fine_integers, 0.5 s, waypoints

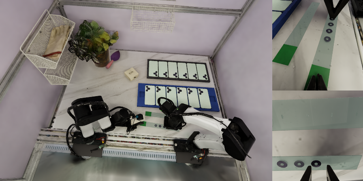R 105 -181 23, -2 -1 -100, -9 -100 1, 21. L 118 -3 14, 16 -86 -49, -98 -18 -1, 2. Camera -158 34 919, 49 1 -87, 7 -100 2
10468,-18065,2314,31308,-1358,-236,2111,11770,-300,1374,17356,-14606,10222,249

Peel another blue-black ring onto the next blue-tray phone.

10796,-17717,1310,31400,-1357,-132,2014,11692,-42,885,17581,-14696,9917,372
